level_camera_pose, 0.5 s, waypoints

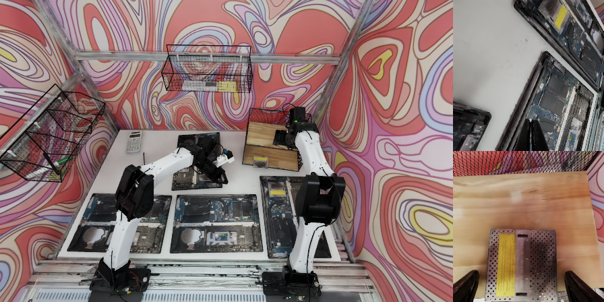R 286 663 599, 13 84 53, 97 0 -24, 92. L -1 757 451, 65 74 -16, 43 -53 -73, 0. Camera 846, 0 77 64, 100 -1 0
R571666400513584553597500476092 L500689363565574484543447427000

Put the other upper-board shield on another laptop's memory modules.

R571667401513583554597500476094 L500690363564575484544448427000
